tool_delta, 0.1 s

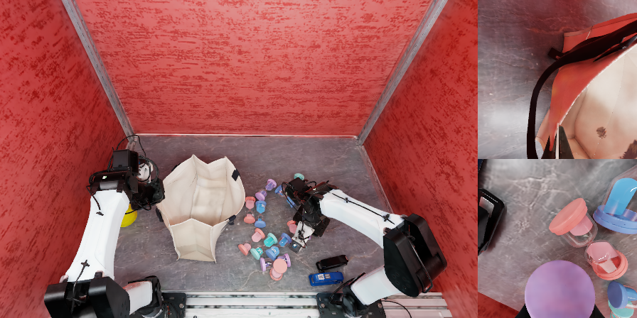R 266 808 349, 19 98 7, -78 11 61, 35. L -236 682 398, 24 88 41, 92 -34 20, 2. Camera 888, 2 77 63, 100 -2 0

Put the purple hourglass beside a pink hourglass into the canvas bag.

R511510446495503506496 L500500500500500500498
